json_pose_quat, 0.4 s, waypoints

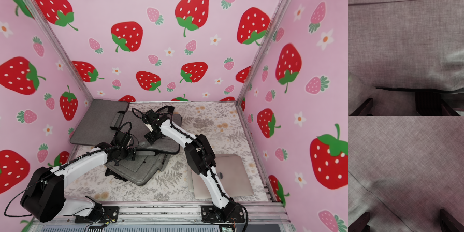R 394 40 80, 26 24 -94, 67 -74 0, 89. L 291 194 61, 39 -2 -92, -9 -100 -1, 71. Camera -92 -88 879, 63 1 -78, 0 -100 -2
{"right": {"position": [0.394, 0.040, 0.080], "rotation": [0.065, -0.919, -0.351, -0.167], "gripper": 0.089}, "left": {"position": [0.291, 0.194, 0.061], "rotation": [0.003, 0.979, -0.044, 0.198], "gripper": 0.071}}

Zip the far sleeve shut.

{"right": {"position": [0.393, 0.044, 0.075], "rotation": [0.064, -0.918, -0.351, -0.170], "gripper": 0.090}, "left": {"position": [0.291, 0.193, 0.064], "rotation": [0.004, 0.979, -0.044, 0.200], "gripper": 0.072}}
